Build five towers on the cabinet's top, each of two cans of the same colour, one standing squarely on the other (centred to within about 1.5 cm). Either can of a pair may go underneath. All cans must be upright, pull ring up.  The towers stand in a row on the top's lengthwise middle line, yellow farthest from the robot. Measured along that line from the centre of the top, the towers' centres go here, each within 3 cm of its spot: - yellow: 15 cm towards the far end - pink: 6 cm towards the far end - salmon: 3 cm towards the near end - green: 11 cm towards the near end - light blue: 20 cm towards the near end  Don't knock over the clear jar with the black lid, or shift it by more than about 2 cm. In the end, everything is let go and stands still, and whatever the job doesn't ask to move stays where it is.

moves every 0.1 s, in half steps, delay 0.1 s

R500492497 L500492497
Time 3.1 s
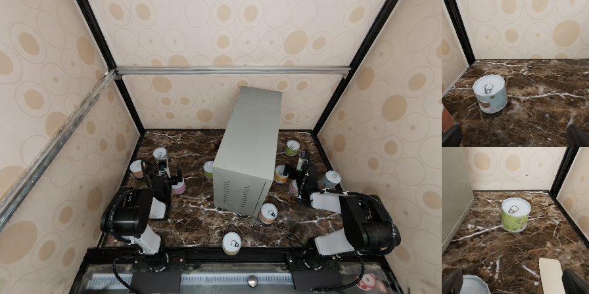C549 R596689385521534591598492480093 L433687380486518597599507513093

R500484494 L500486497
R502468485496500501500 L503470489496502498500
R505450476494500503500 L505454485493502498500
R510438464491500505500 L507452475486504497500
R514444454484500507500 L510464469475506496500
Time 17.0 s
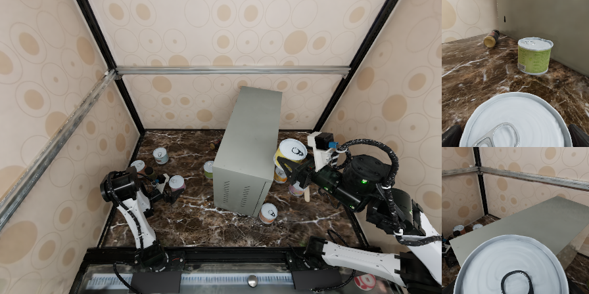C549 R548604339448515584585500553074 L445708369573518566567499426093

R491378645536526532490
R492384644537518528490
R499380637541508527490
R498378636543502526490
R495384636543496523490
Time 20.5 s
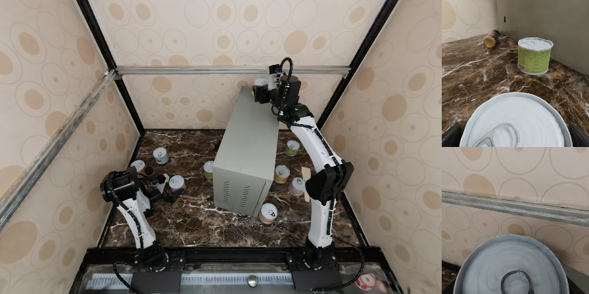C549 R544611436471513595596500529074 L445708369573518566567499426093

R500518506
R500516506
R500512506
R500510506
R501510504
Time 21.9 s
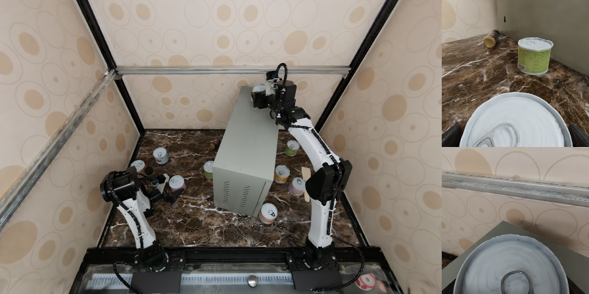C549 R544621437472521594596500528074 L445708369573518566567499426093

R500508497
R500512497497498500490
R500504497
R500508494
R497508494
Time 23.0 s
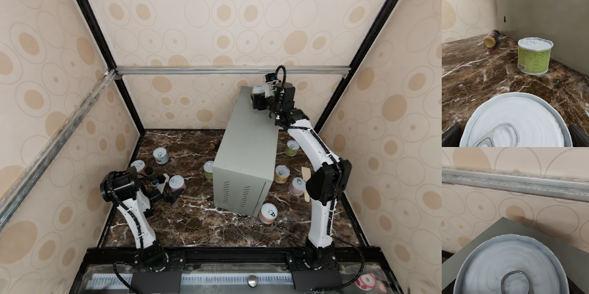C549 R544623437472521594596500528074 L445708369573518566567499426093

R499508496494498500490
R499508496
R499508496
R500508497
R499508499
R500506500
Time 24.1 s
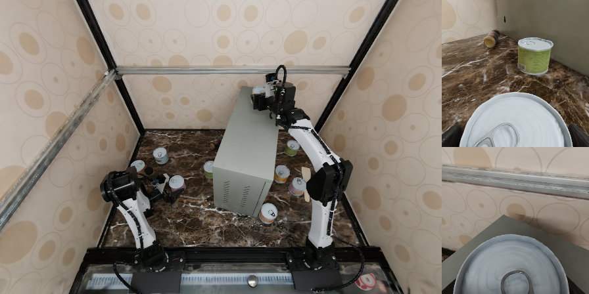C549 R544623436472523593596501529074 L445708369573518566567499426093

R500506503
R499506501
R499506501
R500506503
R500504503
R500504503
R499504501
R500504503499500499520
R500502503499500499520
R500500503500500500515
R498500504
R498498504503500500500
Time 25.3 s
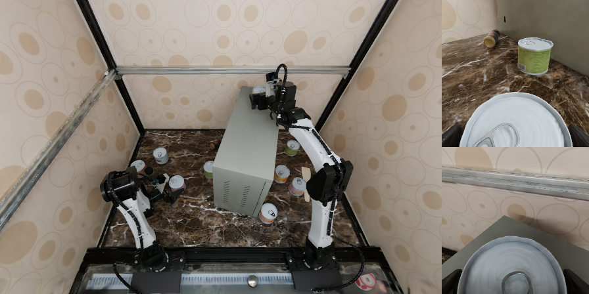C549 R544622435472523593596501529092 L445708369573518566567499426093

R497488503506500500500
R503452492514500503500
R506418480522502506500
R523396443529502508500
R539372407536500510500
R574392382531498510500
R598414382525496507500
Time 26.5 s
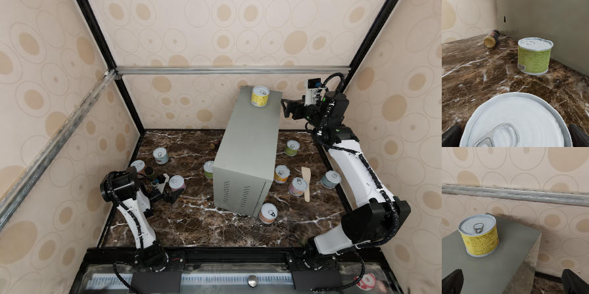C549 R574612408473515595596504527092 L445708369573518566567499426093

R567616422482484484500
R542626431487482480500
R526630440490482477500
R512638451491482476500
R504638458494484473500
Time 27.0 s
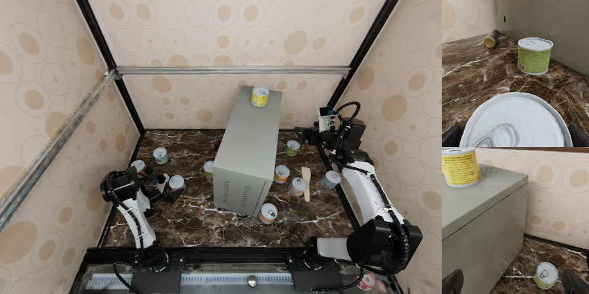C549 R589636393470531590595501531092 L445708369573518566567499426093

R499640460494484473500
R497642462494484470500
R499644460493484471500
R499646460493484471500
R500634462492486474500
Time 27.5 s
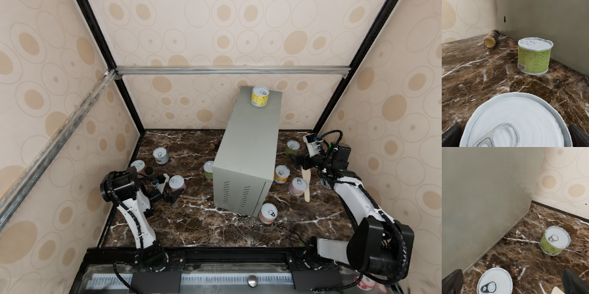C549 R589667384468546583592494539092 L445708369573518566567499426093

R498624466492486474500
R501606469489490480500
R501598469484492485500
R502568476488496490500
R502546485490496493500
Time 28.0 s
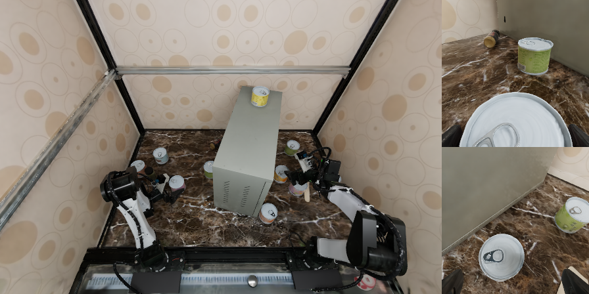C549 R588686377467556576588489546092 L445708369573518566567499426093

R503532489495498494500
R503530492495498494500
R503530492493500496500
R503530492493500496500
R502528490494500497500
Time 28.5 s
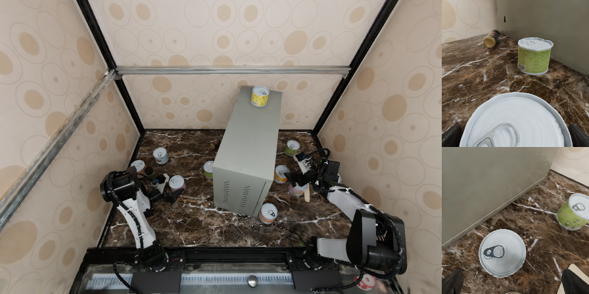C549 R588688376467557575587487547092 L445708369573518566567499426093

R500520492
R500508497
hold
hold
hold
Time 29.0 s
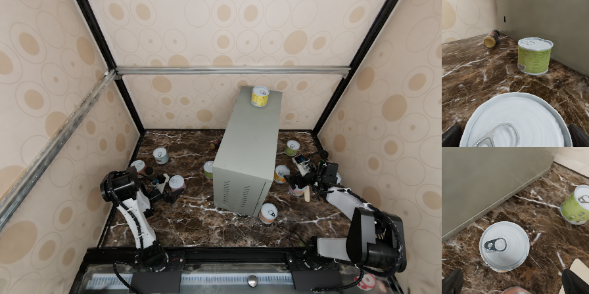C549 R588691375468559574587487548092 L445708369573518566567499426093

hold
R496510507496498501500
R490520512493496501500
R479538525487492504500
R473542536486490502500
R467544547486488502500
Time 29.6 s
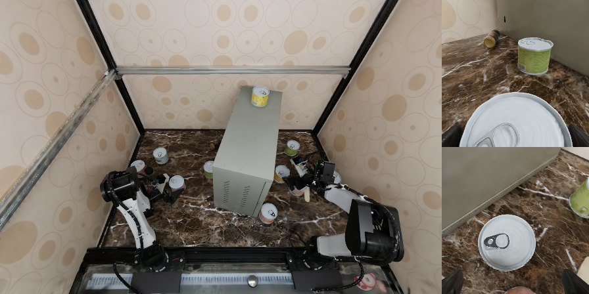C549 R587698376466564569587492549092 L445708369573518566567499426093

R466544548486488502500
R472538543489490502500
R476530536489490502500
R482516525493492501500
R484508518496494501500
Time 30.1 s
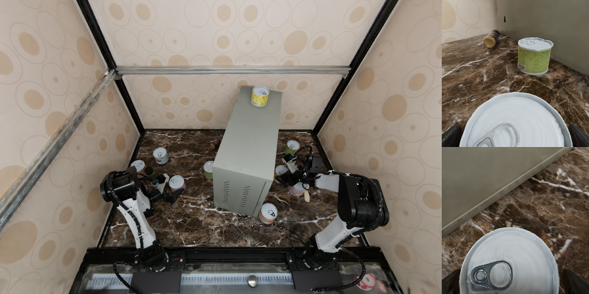C549 R582708383461571559583499555092 L445708369573518566567499426093

R486504505496496501500
R487502501497496503500
R490498501
R493498501
R493496501
R491496503
R493496501
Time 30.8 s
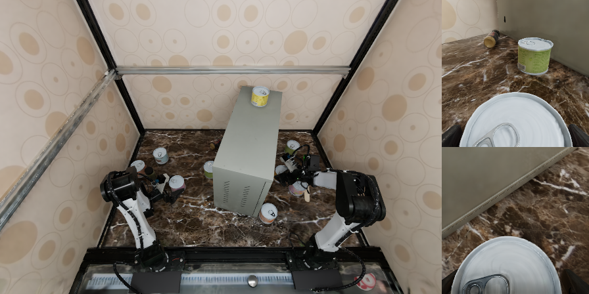C549 R582709385461571558583500556092 L445708369573518566567499426093

R492498500
R493502496
R495502494
R496502496
hold
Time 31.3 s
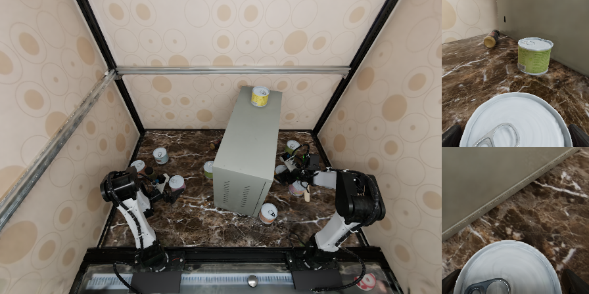C549 R581709385460571558582500557092 L445708369573518566567499426093

hold
hold
hold
R500500500500500500469
R500498500499500499469
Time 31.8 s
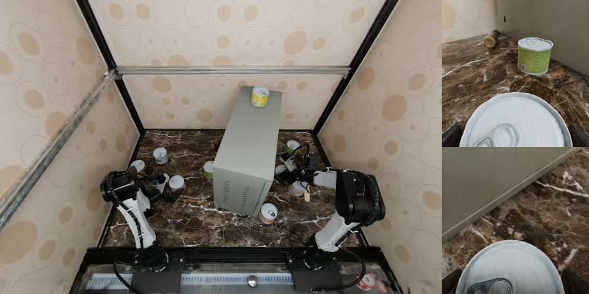C549 R581709385459571557582501557085 L445708369573518566567499426093

R500498500500500500483
R501498501499500499488
R501486501500500500488
R501476501500500500488
R504440504
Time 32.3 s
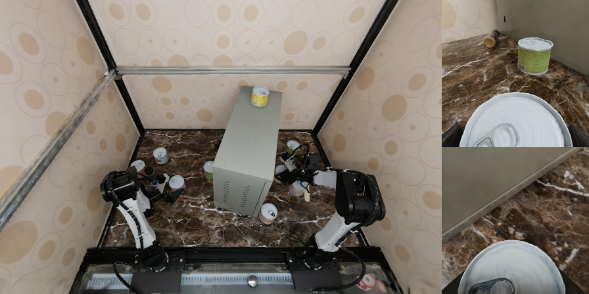C549 R580709384459572556582502558075 L445708369573518566567499426093

R507406510504502499490
R517364528508506500490
R528330548516510499490
R539312557518514499490
R545312548515518502490
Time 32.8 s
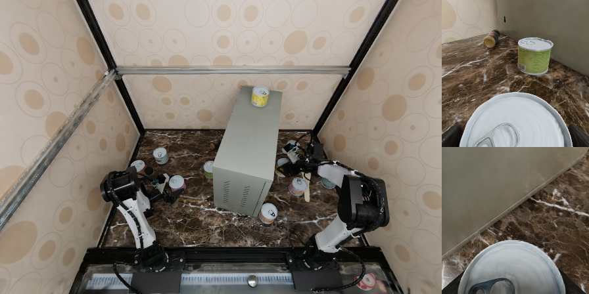C549 R581693389459572555582503557075 L445708369573518566567499426093

R541316514511520503490
R530314486510520505490
R510316447510516505490
R497314423511514503490
R488320405513512502490
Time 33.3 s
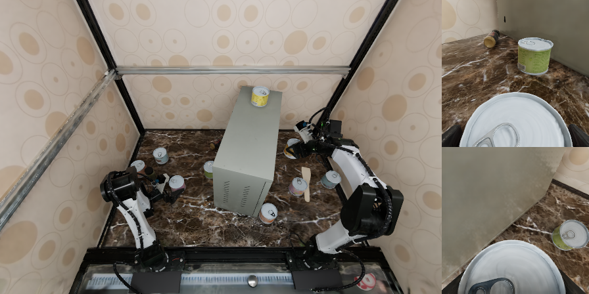C549 R585662392462569562586502551075 L445708369573518566567499426093

R483328396513512502490
R476336392513510502490
R471342390510508502490
R466348390510506502490
R460354390511504503490
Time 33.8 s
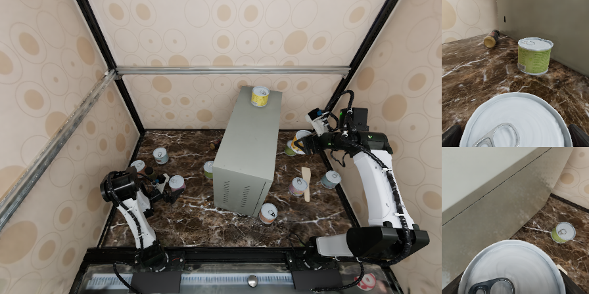C549 R580631374463565567588500548075 L445708369573518566567499426093

R439374387510496505490
R423390385508490503490
R400416396510480505490
R389434410510476505490
R375452439514476509490
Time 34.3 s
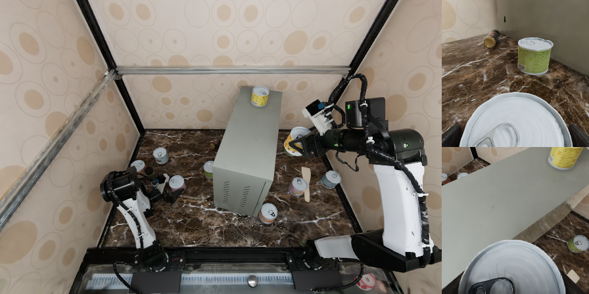C549 R560609353451562562578499562075 L445708369573518566567499426093

R365450464519478512490
R372462504521488513490
R377466538521496516490
R425490545511506509490
R468512536501512499490
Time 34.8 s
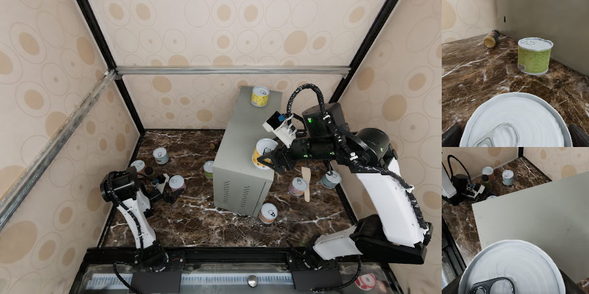C549 R532611342438564546560500580075 L445708369573518566567499426093

R498502524503514500490
R507486516508512503490
R505478514511510506490
R502474514511508509490
R502474514511508509490
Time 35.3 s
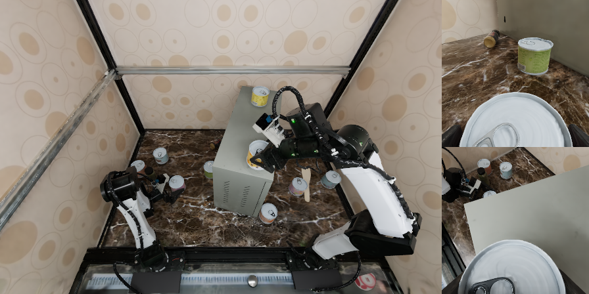C549 R530615344442568545562501579075 L445708369573518566567499426093

R502472514511508509490
R502474514511506509490
R500474511511504509490
R500476508510502507490
R501480504508502506490
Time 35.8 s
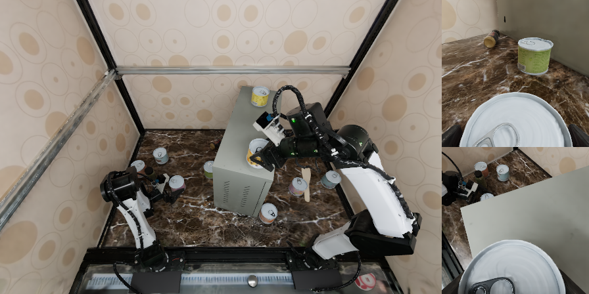C549 R530614345443566548564500577075 L445708369573518566567499426093

R503484500505502506490
R504490499
R501496499
hold
R496506501
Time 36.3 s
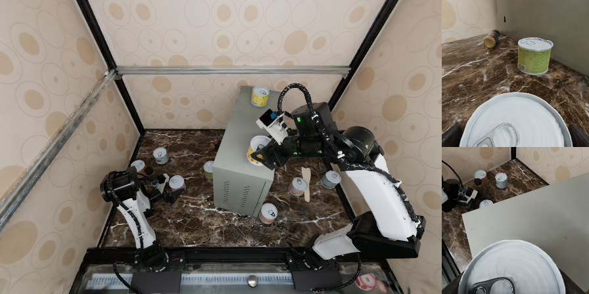C549 R530611345441563551565499576075 L445708369573518566567499426093

R499506501
R497506503
R499504501
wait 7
R499508501497500497490
R499516501496498496490
R499524501493500493490
R499532499492498491490
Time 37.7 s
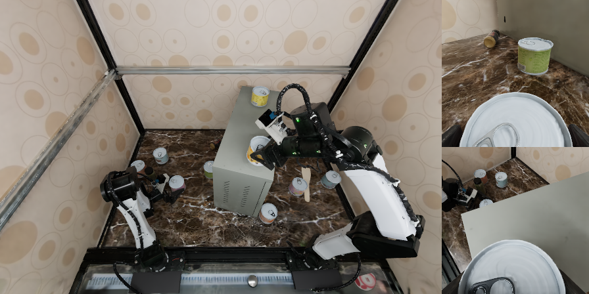C549 R530612346441563550565499576075 L445708369573518566567499426093

R499536499492498491490
R499540499490498490490
R500532497492498491490
R500524497495498494490
R500522497495498494490
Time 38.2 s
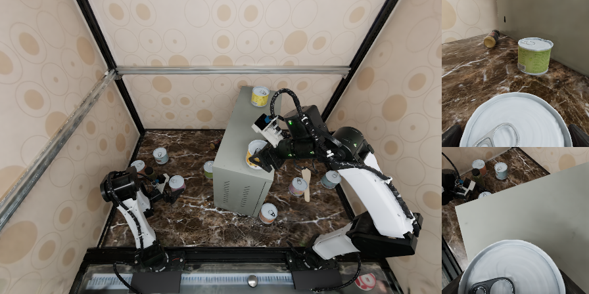C549 R530617346444568548564500576075 L445708369573518566567499426093

R500522497495498494490
R502514496
R503514497
R502512496
R502504496
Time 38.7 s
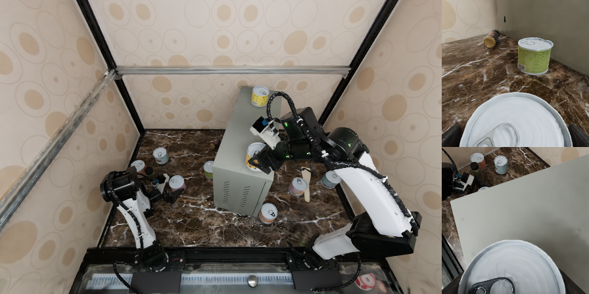C549 R529620346446570546564500576075 L445708369573518566567499426093

R502498496
R503498497
R503498497
R503498497
R503498497
R503496497
R503496497
R503498497
R503496497
R503496497
R503498497
R503498497
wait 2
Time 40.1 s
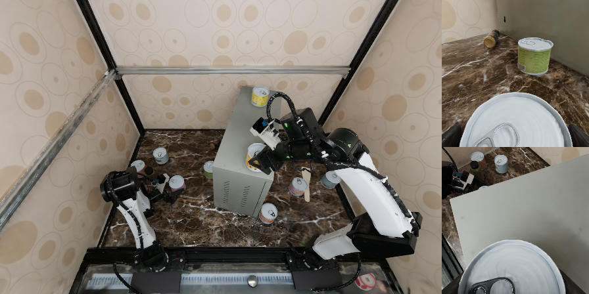C549 R530620346446570546564499577075 L445708369573518566567499426093

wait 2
R497512500496500496490
R497520500495500494490
R499520501495500494519
R499520501495500494519
R499506499497500497514
